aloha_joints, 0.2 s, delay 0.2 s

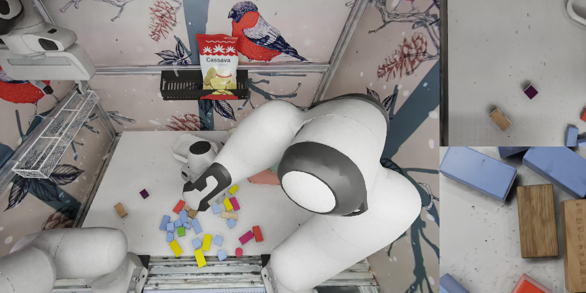R joints 23 4 26 -153 4 155 -53, 268 10 120, -6 2 -100, 60 80 -1, 76. L joints 2 -34 4 -116 2 80 52, 339 353 578, -3 0 -100, -1 -100 0, 78. Camera -120 -58 881, 65 0 -76, -1 -100 0
[0.042, -0.593, 0.065, -2.024, 0.040, 1.403, 0.899, 0.99, 0.396, 0.061, 0.455, -2.676, 0.074, 2.713, -0.933, 0.98]

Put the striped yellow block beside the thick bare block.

[0.042, -0.593, 0.065, -2.024, 0.040, 1.403, 0.899, 1.00, 0.348, -0.117, 0.399, -2.844, 0.177, 2.734, -0.851, 0.97]
